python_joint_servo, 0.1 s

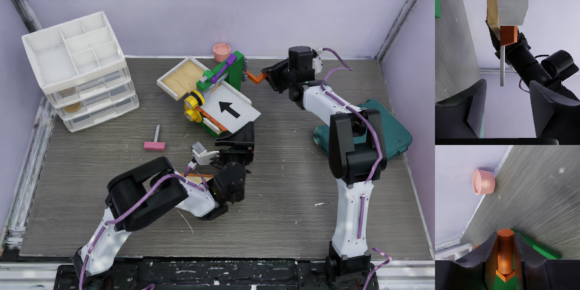R joints 10 125 91 1 -2 68, 588 -162 114, 82 18 -55, -43 -44 -79, 17. L joints -61 125 57 68 -58 -90, 358 -85 147, 100 -5 0, 0 1 100, 49. Camera -153 4 980, 49 -1 -87, -1 -100 0
right.servo_j([0.172, 2.175, 1.581, 0.017, -0.029, 1.191])
right.gripper.move(0.017)
left.servo_j([-1.067, 2.177, 1.002, 1.189, -1.021, -1.564])
left.gripper.move(0.049)

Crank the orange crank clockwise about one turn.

right.servo_j([0.184, 2.189, 1.576, 0.007, 0.020, 1.187])
right.gripper.move(0.001)
left.servo_j([-1.041, 2.201, 1.026, 1.188, -1.030, -1.555])
left.gripper.move(0.050)
